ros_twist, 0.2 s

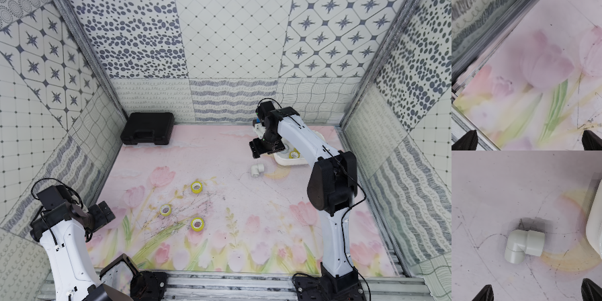R 447 -126 128, 21 10 -97, 36 -93 -2, 70. L 146 443 132, 30 28 -91, 69 -73 0, 93. Camera -91 -11 805, 63 4 -77, 3 -100 -3

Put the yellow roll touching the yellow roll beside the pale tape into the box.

right_twist: {linear: {x: -0.103, y: 0.263, z: 0.004}, angular: {x: 0.04, y: -0.05, z: 0.55}}
right_gripper: {position: 0.077}
left_twist: {linear: {x: 0.000, y: 0.000, z: 0.000}, angular: {x: 0.00, y: 0.00, z: 0.00}}
left_gripper: {position: 0.093}
